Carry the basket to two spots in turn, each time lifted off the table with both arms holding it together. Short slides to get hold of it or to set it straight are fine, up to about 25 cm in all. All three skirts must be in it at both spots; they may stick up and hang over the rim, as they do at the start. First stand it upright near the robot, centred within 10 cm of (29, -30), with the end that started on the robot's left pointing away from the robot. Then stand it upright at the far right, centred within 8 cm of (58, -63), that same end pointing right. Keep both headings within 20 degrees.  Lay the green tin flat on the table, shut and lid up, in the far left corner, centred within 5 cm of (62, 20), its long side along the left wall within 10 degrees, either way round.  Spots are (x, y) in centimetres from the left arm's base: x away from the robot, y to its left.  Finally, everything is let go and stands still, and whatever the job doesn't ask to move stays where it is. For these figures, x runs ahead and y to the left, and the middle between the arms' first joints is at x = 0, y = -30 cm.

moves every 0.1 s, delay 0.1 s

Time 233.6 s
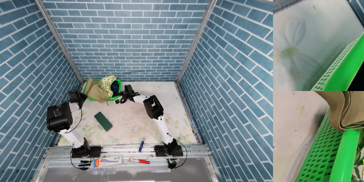C550 R452702396412546514468423555055 L376699403481555581557439555019

R495494502
R497497501
hold
R501502500
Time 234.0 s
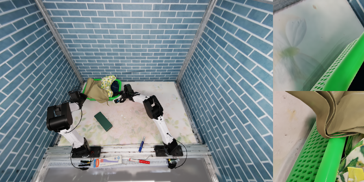C550 R451700396411544515470421554055 L376699403481556581557439555019

R501502500
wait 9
R501501500500500500460
R501501500500500500460
R501501500500500500463
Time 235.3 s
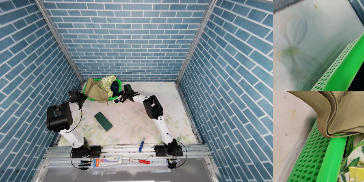C550 R451699397411543515470421553019 L376699402481556581557439556019

R502504498498500499481
R502504499498501499483 L499502498
R502504500497502499484 L499502498
R502504500497502499484 L499502498
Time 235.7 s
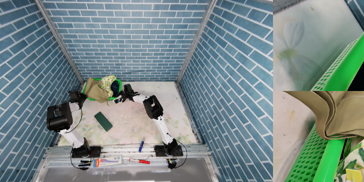C550 R451699397411543514469420551016 L376698403480555581558439555019

R502497500498502499490 L500496498
R501490500 L500489499500500499490
R501478499500502499490 L501477499501500499490
R501466499501502499490 L500465499503500499490
R502450496504503499490 L503449500505502499490
R503435495507505500490 L504433503509504499490
R506432485509510500490 L509428509511510499490
